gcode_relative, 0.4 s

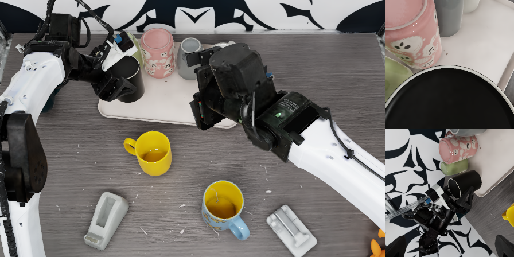R 390 13 285, 67 49 -56, -56 -16 -81, 93. L 524 179 103, 30 -61 -73, -89 -45 2, 81. Camera 1 19 860, 45 -1 -89, -1 -100 0

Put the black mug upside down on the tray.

T1 G91 G1 X0.0 Y0.0 Z0.0 A0.0 B0.0 C0.0 S93.8
T2 G91 G1 X-0.2 Y0.5 Z-0.3 A0.1 B0.1 C0.0 S65.4
